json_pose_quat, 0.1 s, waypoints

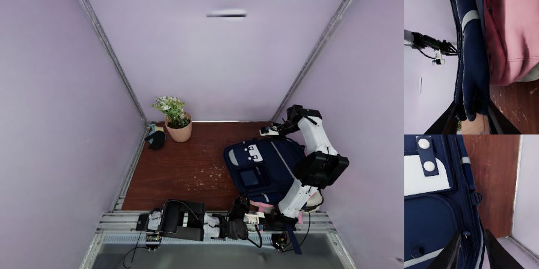R 411 -338 209, 25 34 -91, 96 0 27, 38. L 110 -150 122, 85 -52 -7, -6 3 -100, 36. Camera -51 61 790, 64 1 -77, 0 -100 -1
{"right": {"position": [0.411, -0.338, 0.209], "rotation": [0.026, -0.672, -0.708, -0.215], "gripper": 0.038}, "left": {"position": [0.110, -0.150, 0.122], "rotation": [0.334, -0.358, 0.637, -0.595], "gripper": 0.036}}

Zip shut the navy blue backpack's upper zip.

{"right": {"position": [0.391, -0.338, 0.249], "rotation": [0.036, -0.703, -0.676, -0.219], "gripper": 0.048}, "left": {"position": [0.114, -0.152, 0.118], "rotation": [0.344, -0.350, 0.650, -0.580], "gripper": 0.000}}
